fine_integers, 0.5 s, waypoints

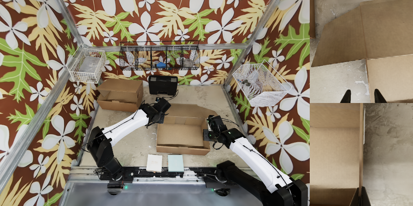R 213 -251 109, 41 0 -91, -5 -100 -3, 3. L 302 70 174, 47 -3 -88, -16 -99 -5, 33. Camera -103 47 878, 59 4 -80, 2 -100 -4
21261,-25083,10886,-30549,816,-6568,273,30220,7007,17360,-30265,2694,-7589,3306

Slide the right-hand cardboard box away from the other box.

21071,-28214,12193,-30711,685,-6399,132,34511,14084,19346,-27049,7261,-9850,3400
